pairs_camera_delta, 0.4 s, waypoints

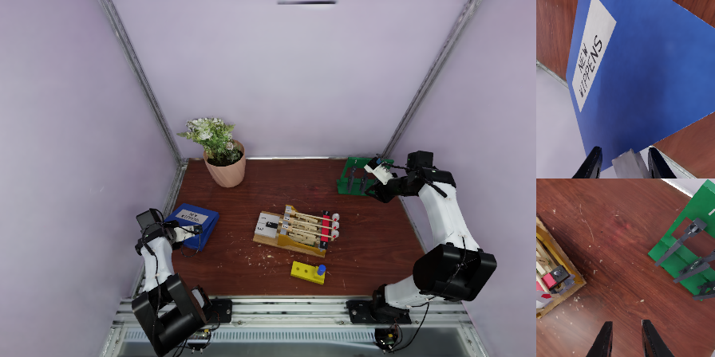R 384 44 803, -38 13 92, 79 -48 39, 23. L -364 215 843, -13 12 98, 19 98 -10, 36. Camera 884, -1 -64 -77

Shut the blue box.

R: position x=+1 y=+0 z=+0 rotation rx=-0.2 ry=+0.5 rz=+0.3 grip=-1 | L: position x=-8 y=+32 z=+30 rotation rx=+4.6 ry=-1.5 rz=+0.8 grip=+12
